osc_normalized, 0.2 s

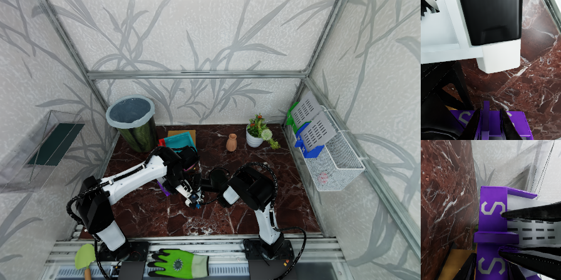R 264 70 122, 16 99 -5, 4 5 100, 32. L 219 78 144, 0 1 -100, -75 67 0, 21. Camera -116 -58 893, 64 -1 -77, -1 -100 0

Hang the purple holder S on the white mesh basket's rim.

[0.001, -0.001, 0.004, -0.001, -0.002, 0.005, 0.61, 0.002, 0.001, 0.000, 0.000, -0.001, 0.004, 0.51]
